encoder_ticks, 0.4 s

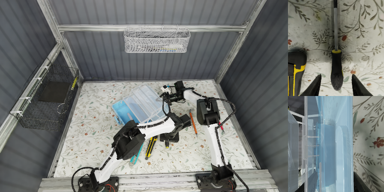R joints 10 150 118 -35 -71 15, 499 -47 51, -6 95 -30, 17 -29 -94, 53. L joints -62 128 104 -64 -4 -57, 219 -75 41, 8 1 -100, -10 -100 -1, 49. Camera -120 84 879, 63 -3 -77, -4 -100 1
2167,3750,3386,1650,1242,2216,53,1346,3500,3233,1315,2001,1405,49

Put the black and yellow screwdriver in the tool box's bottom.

2167,3750,3386,1650,1242,2216,49,1339,3509,3191,1360,1998,1393,50
